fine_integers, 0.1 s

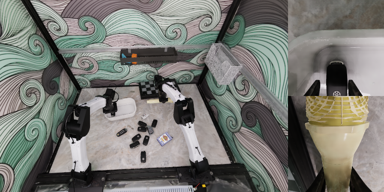R 515 -192 57, 19 -17 -97, -98 0 -19, 33. L 453 224 34, 32 8 -94, 18 -98 -2, 42. Camera -108 -21 856, 65 -1 -76, -4 -100 -2
51520,-19151,5671,-21726,22065,-4010,3253,45271,22371,3351,-30370,-2661,-5180,4212

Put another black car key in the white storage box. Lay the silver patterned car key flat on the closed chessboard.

51430,-19367,4061,-21699,22085,-4005,1989,44370,21492,9336,-30446,-2624,-5597,4242
